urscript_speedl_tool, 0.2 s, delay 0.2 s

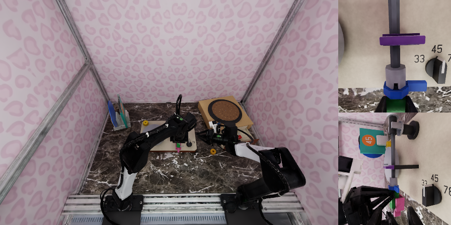R 175 747 446, -87 31 38, 34 94 -1, 30. L 50 775 428, 0 98 20, 100 0 -3, 22. Camera 888, -1 76 65, 100 1 0

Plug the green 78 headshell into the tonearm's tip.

speedl(in_tool([0.002, -0.001, 0.000, 0.00, 0.00, 0.00]), a=5) # right
rq_move(175) # right
speedl(in_tool([-0.004, -0.001, -0.001, -0.01, -0.02, 0.03]), a=5) # left
rq_move(148) # left
